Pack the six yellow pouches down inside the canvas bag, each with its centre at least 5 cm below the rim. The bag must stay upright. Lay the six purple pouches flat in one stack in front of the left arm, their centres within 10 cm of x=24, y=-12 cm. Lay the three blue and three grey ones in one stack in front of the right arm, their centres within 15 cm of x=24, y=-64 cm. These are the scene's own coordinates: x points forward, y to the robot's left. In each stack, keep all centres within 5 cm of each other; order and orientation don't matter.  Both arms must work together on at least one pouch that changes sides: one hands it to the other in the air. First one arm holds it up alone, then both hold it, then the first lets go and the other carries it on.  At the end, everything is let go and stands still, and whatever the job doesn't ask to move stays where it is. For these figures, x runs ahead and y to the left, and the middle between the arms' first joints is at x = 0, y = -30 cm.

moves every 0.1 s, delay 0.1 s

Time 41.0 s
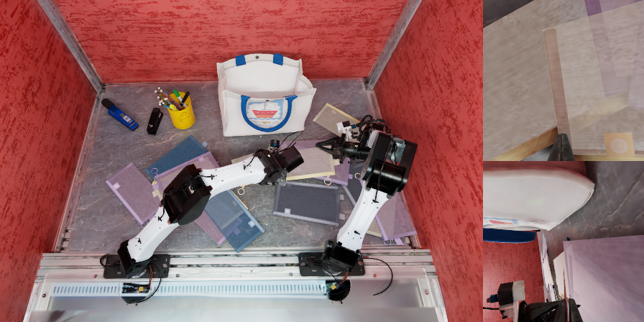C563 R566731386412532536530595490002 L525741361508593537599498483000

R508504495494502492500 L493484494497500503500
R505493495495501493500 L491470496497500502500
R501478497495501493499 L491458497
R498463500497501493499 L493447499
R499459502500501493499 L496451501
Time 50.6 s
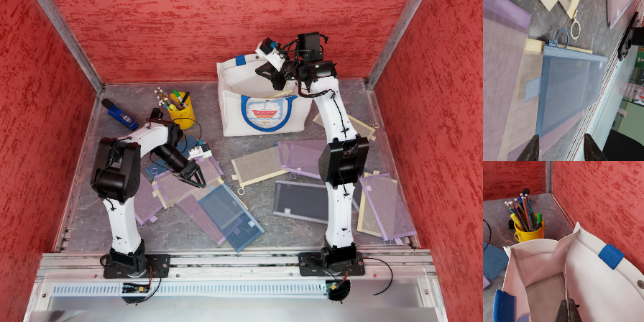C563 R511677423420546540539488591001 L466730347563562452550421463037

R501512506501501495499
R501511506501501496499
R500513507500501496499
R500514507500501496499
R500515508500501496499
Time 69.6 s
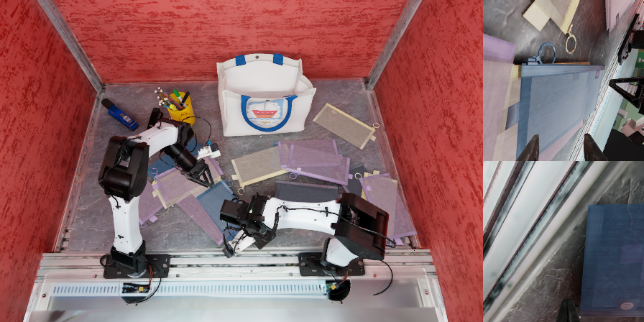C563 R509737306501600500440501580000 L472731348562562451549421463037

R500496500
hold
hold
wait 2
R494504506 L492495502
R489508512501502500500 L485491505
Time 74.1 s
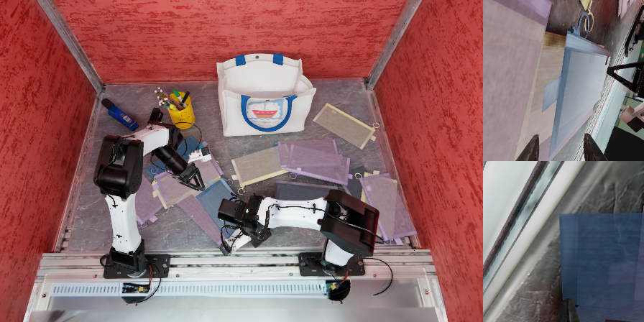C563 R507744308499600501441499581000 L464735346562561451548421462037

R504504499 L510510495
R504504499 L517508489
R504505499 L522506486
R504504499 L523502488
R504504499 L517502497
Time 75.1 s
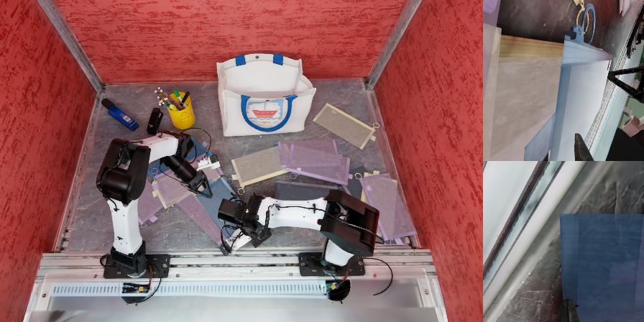C563 R507744308499600501441499581000 L472737341563559450545419462019

R503498499 L495515507500499504482
R503492499 L494519508501499507485
R503478497 L495508507501500509487
R502465496500499500500 L497495505502501509488
R501454494 L501477502503502510489
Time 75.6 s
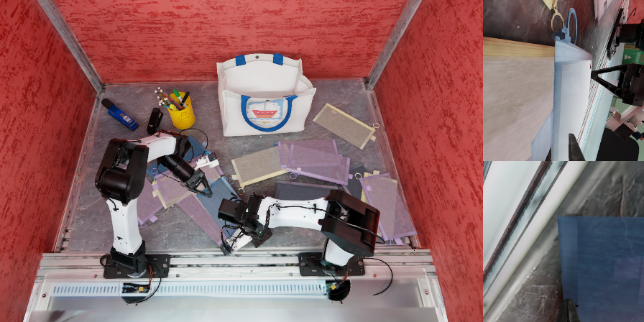C563 R508742308503600500441502581000 L473731339569551448541414470010

R501445494 L504462500506503510491
R501456495 L506463497507504510493
R503471494 L505470495506503511500
R504484494 L506475491501501509500
R502487495 L505482492499500507500
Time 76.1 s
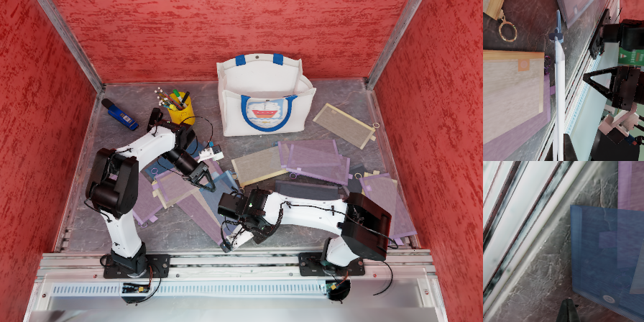C563 R509732307502600500441501581000 L477715337565557450543418463003

R499487497 L502479497499499505497
R497487497 L499479502499499504497
R496487498 L498478504500499503497
R496490500500500503500 L498480503
R498494500 L497483502
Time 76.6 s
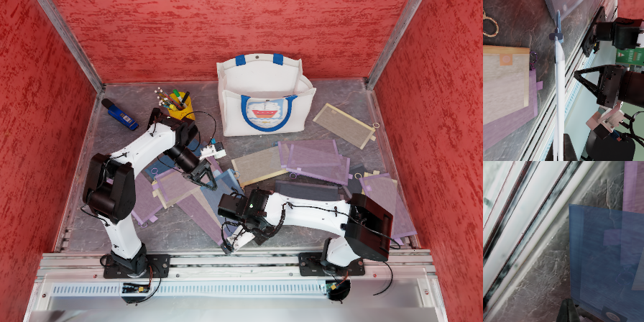C563 R509729307500600501440500580000 L479708336564557449544418464003

L498485502
L498487503
L498488503
L498489503
L498489503
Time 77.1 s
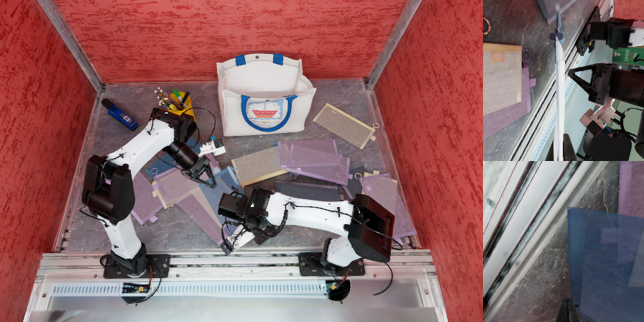C563 R509728307501600501440500580000 L478703335564557448545418465003

L498491502
L498494503
L498496503
L498497503
L499498504
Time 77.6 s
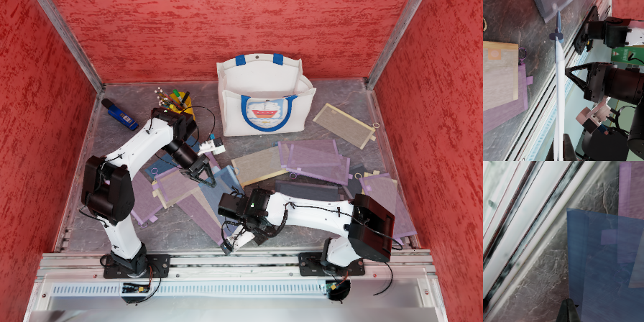C563 R509728306500600500440500580000 L478701335563557448545418465003

L499498504
L499498503
L499499502
hold
hold
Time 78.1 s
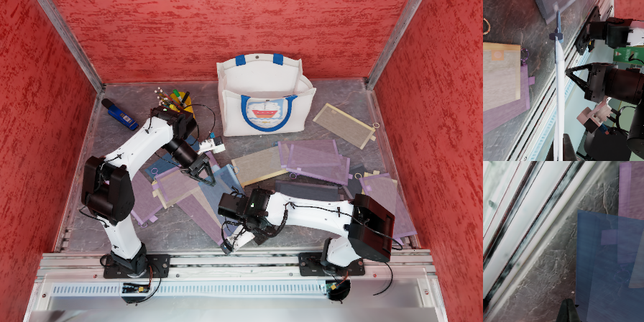C563 R509728306500600500440500580000 L478701336563559449546419463003

hold
hold
R499489495 L515504501499495498498
R500477489 L529507502498491496498
R501468481 L541512503498487494498
R505465474 L549515504498485492498
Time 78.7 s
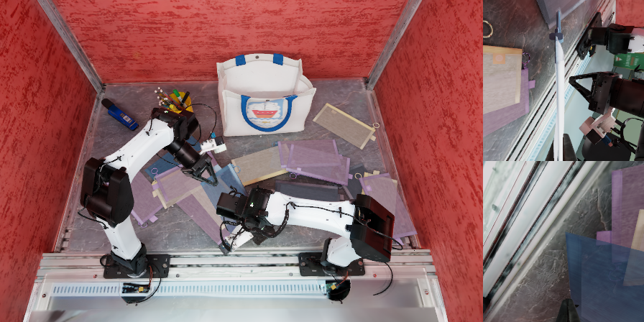C563 R506723305498600500439499580000 L483703335565559452549419467003

R510466472 L550515509498484491498
R512473469499503497500 L552513513499482490498
R513479466499503496500 L554510515500482489498
R512484465500504496500 L554508515500482489498
R511489477500504497500 L556504516501482488498
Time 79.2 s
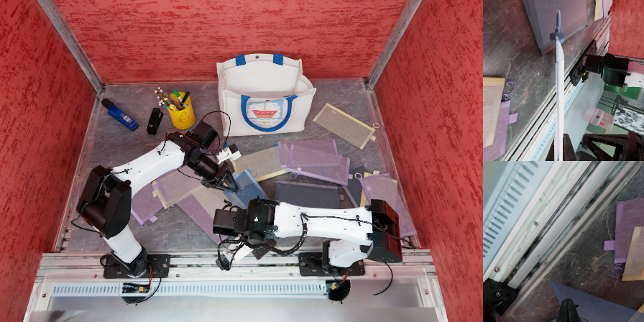C563 R506713292498600500437499578000 L499710334575555463551416480003

R509493490500505498500 L556503517502482488498
R508496499501505498500 L555502517503481489498
R506497501501503499500 L555502517503481489498
R505497501 L555504518503480489498
R504498502 L553509517502480490498
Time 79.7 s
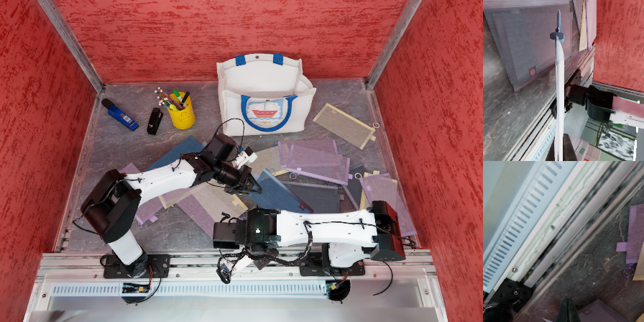C563 R507712288500600499440500580000 L518712335585548478547412490003

R504498501 L552512517501480490498
R503499501 L552510516501479490498
R502500502 L538505515502484491498
L530500515502486492498
L526496515503488491498
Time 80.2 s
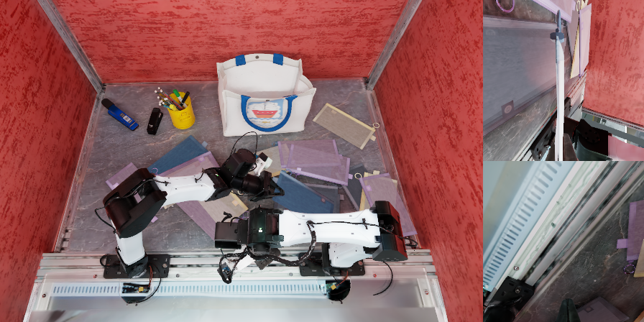C563 R508711289500600500440500580000 L533718334589545491545411501003

L521501515504491492498
L516509512504494493498
L512511508504497494498
L509511507505498494498
L504519506505498495514
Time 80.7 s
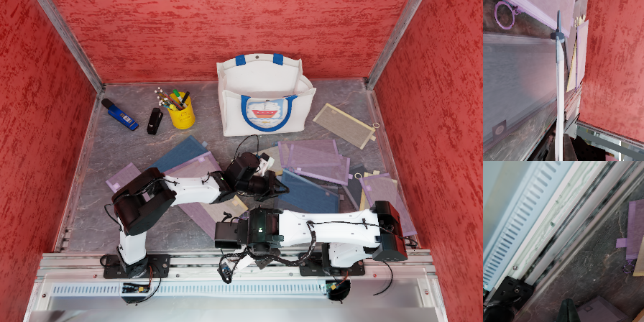C563 R508711289500600500440499580000 L536720338591542498542410504003

L499526506504498496513
L495532505503499498510
L495529505503499498500
L497522505504499497508
L498517505505499497508
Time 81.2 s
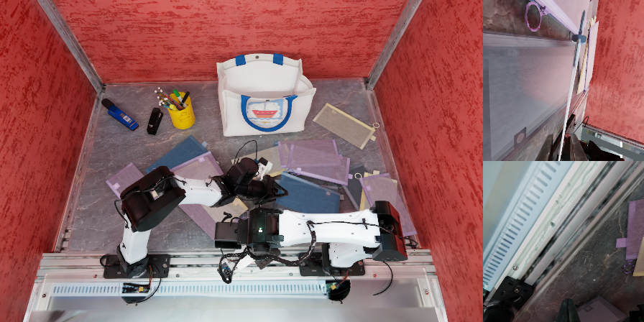C563 R508711289500600500440499580000 L535728338590543499543410505018

L499516504505500497500
L499517504505500498500
L498517504504500498500
L498517504504500498500
L499517503504500498500
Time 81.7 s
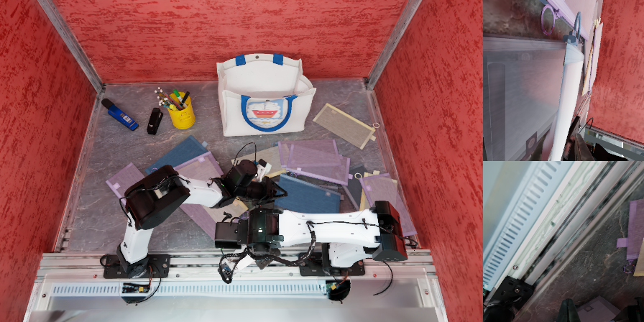C563 R509711289500600500440500580000 L535732338590544499544410505022

L500516503504500498500
L500514502504500498500
L500511502504500497500
L500509502504500497500
L500508502504500497500
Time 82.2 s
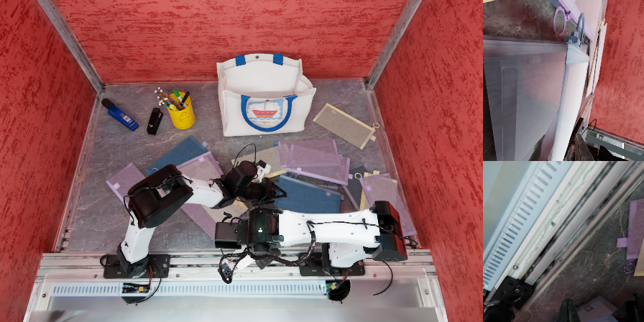C563 R509711289500600500440500580000 L535734338590543499543410505022

L499509502504500498500
L499510501504500498500
L499508502503500498500
L501502503503500498500
L503495504503499497500
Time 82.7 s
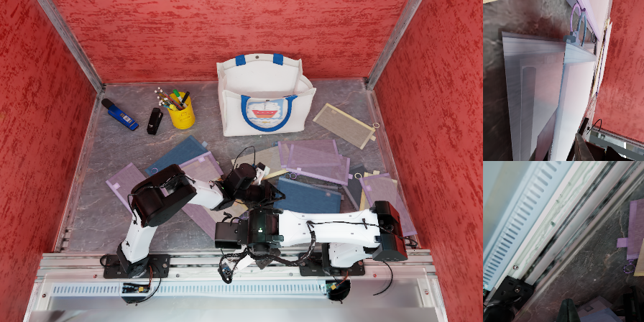C563 R509711289500600500440500580000 L534738338590544499544410504022

L503492504503499497500
L502495503
L500497501
hold
hold
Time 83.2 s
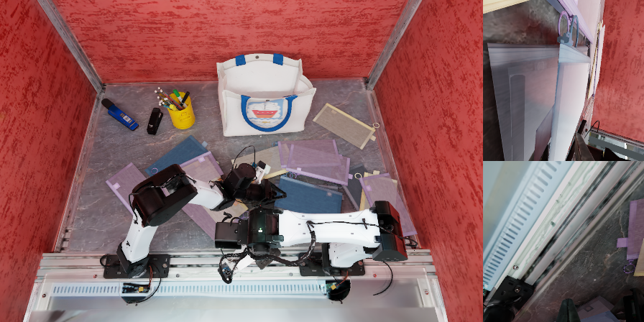C563 R509711289500600500440500580000 L535736339591541501541409501022

hold
R497497505497505501500 L499499498499501508509
R495494511494509503500 L499498496499501516509
R491493519490515505500 L489496498499500522507
R486492522488518507500 L478491500500500524500
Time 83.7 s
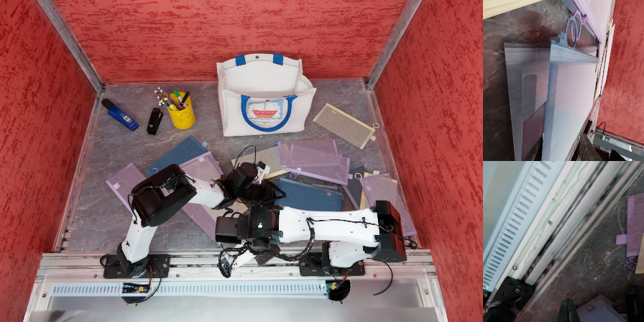C563 R509711292499600497448502585000 L534737340586551501551414502032

R481493522486519509514 L465488497499500519500
R479495521485519510507 L458485496499500513500
R482498512488513508500 L467489496498500508500
R482499513488513508500 L464494499498498508500
R480500515487515509500 L462497501499497509500
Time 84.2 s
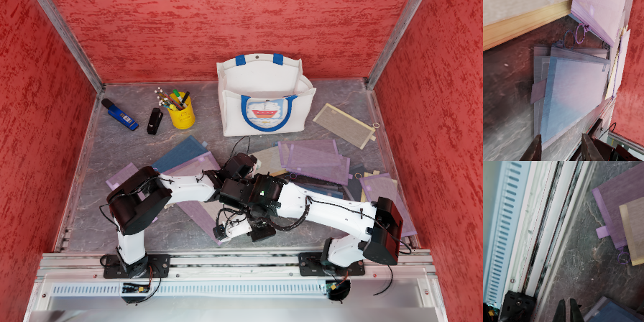C563 R505710301489598485468511594004 L523731341579562503562421501033

R481502518486517509506 L454498504499495511500
R481502519487517508506 L451495508500494511500
R482502515487515508500 L452494510500493511500
R485501508490511506500 L466498504499496509500
R486502509490511506500 L464501502498495511492
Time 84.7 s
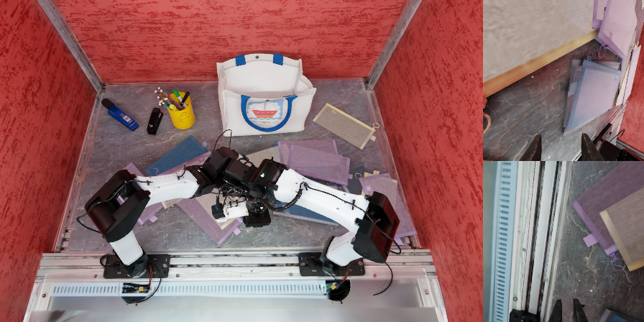C563 R502712309478594476486521597009 L507729346571569511569428506033

R486503510490512506500 L461503502498495512492
R486505515488515506500 L452502505498493513495
R489505511490512504500 L463500503499495510500
R489505510489512505507 L462501501498495511494
R489505510489512505507 L460503499497495512494
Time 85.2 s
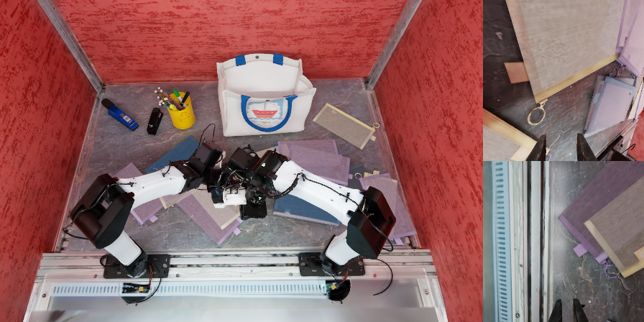C563 R499713314468590471498530596014 L493730351562577517576436512021

R488507514487515506500 L452503500496494514500
R489506511490511504500 L461502499497495511500
R489506511489512505500 L461503496496495512494
R488505512489512506500 L459504494495495513494
R488506516488515506500 L451504495495494514500
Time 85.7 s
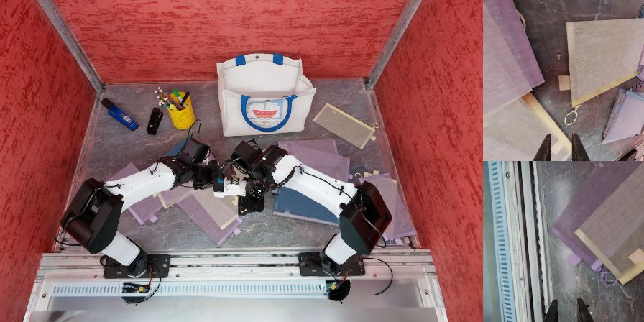C563 R497715319460586469509538592016 L481730354552583520581445519014

R490506511490512505500 L460502495495495512500
R489505511489512505507 L460502491495496512494
R489505512489512506507 L458503488493496513494
R488506517488515507500 L451502489493494514500
R490506513490511505500 L461501490494495512500
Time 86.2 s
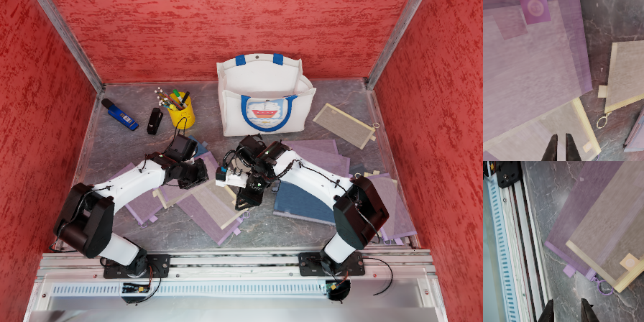C563 R495717325451581468521547586022 L465731355538590521586457528007

R489505513489512505500 L462501487493496512500
R488504515489512506500 L459501485492496513500
R488506518488515507500 L452500484491495514500
R491505514490512506500 L462498487493496511500
R490505513489512506508 L463498484492497512493
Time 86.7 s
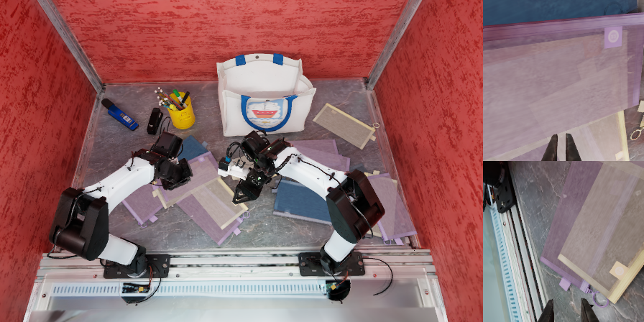C563 R493720330442575469531556577022 L450733355524595518588471537007

R489504515489512507508 L461498483490497512493
R489506519488514507500 L453498482489495514500
R491505514490511506500 L464496485491496511500
R490505515490512506500 L466499486490497511500
R489504517489513507500 L463503487488497511500
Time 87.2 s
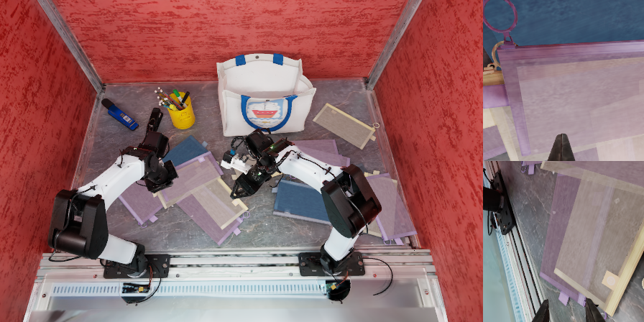C563 R491721335434570471538564567030 L437734352512599511589485543000

R490506520488514508500 L457506488486496512500
R490508526486517509507 L468506488488497510500
R489509529485520510507 L484501488491500507500
R487508532484522511506 L494496489494501504500
R486508533484522511500 L497496490495501503500
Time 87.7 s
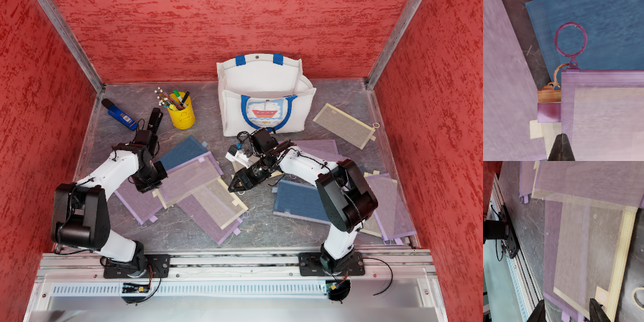C563 R490726343424561477546575548037 L426737351503600505587496548000

R486506535484523512500 L498496491495501502500
R486505537485523513500 L498496491495500502500
R489501528489516510500 L499496492496500502500
R489499527491515510500 L499498493496500501500
R490498526492514510500 L500499494
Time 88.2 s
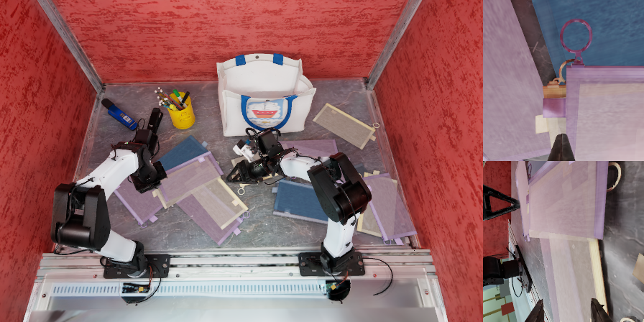C563 R487730353415552489549584523038 L426736350501600502588499548000

R492501525491514509500 L500500497
R495501520493510507500
R495500518495509507500
R495499516496508506500
R496501515496508506500
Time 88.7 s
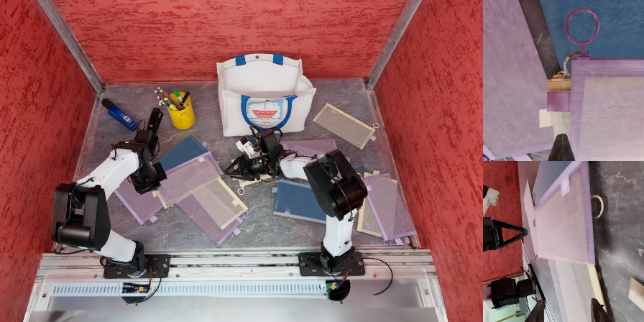C563 R485731359411546496545589509038 L426736349500600500588500548000

R497503516495508505500
R498504516496508505500
R498503517496508504500
R498503515497507504500
R498502512499505503500
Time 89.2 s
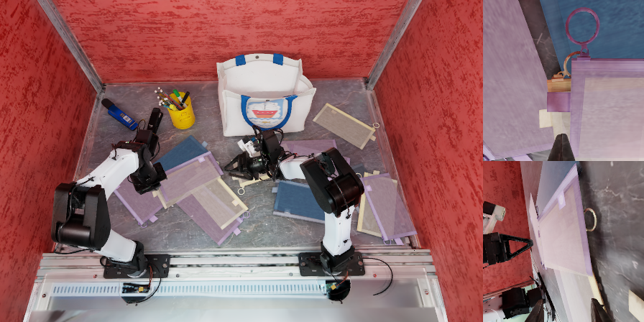C563 R485732362409542500542591500038 L426736349500600499588500548000

R499502510500504502500
R500502508500503501500
R500502508
R500502507
R500502506
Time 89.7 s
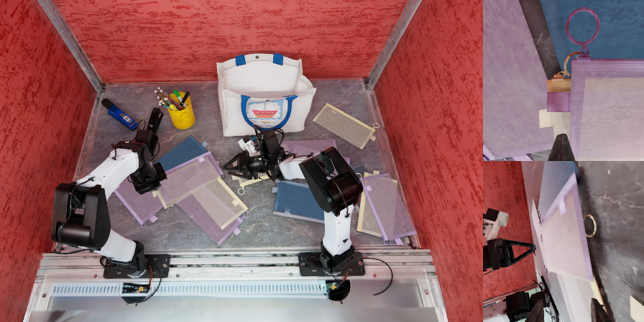C563 R485732363409541502541591498038 L426736349500600499588500548000

R499501505
R499499503
R499499502
R499498501
hold
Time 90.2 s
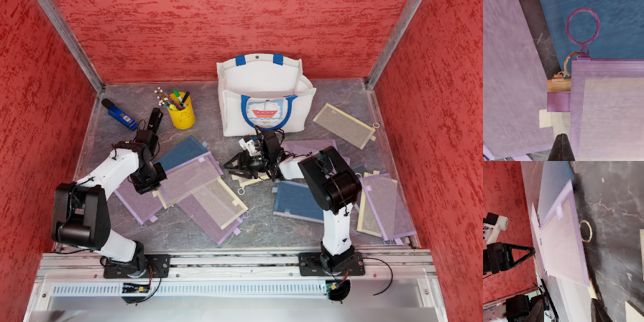C563 R485732364409541503541591498038 L426736349500600499588500548000

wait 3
R503499504 L504505504500501500500
R506498507 L508510508501502500500
R506499507 L508510508
R499502501 L506509506
R492506495 L502506504
